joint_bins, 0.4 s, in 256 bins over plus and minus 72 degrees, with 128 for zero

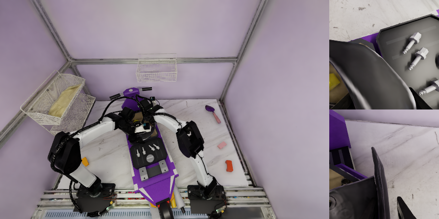R joints 42 123 107 -43 30 30, 443 -8 142, 66 -8 -74, 2 -99 12, 29. L joints -27 94 69 -47 33 57, 270 57 127, -2 -61 -79, -100 0 2, 65. Camera -142 -89 869, 65 2 -76, 2 -100 -1

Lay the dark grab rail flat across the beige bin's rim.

130 124 127 122 129 131 86 130 126 132 116 129 133 186
